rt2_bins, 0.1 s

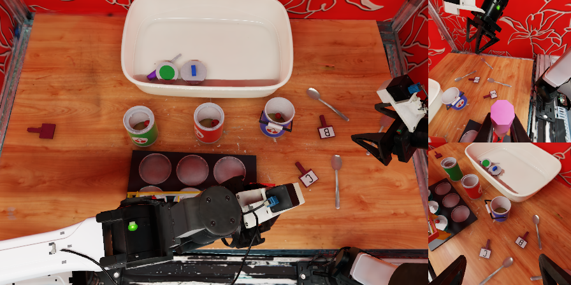R 278 -302 262, 49 59 -64, 76 -64 -2, 81. L 113 -106 305, 34 -85 -41, -94 -31 -13, 16. Camera -12 18 860, 38 -3 -93, 1 -100 3

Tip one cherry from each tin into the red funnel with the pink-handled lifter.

0 128 128 128 128 128 128 16 127 127 126 128 128 128 255
